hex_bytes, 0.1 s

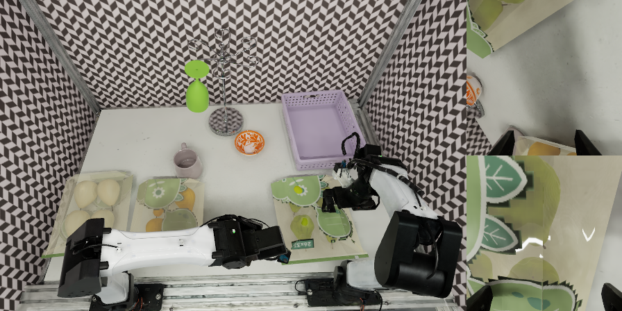R 312 786 321, -14 99 1, 98 14 11, 94. L 22 726 222, 14 87 48, -30 50 -81, 54. Camera 861, -2 83 55, 100 2 0

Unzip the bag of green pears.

7F673B82180180C8450009078887FF949875819774
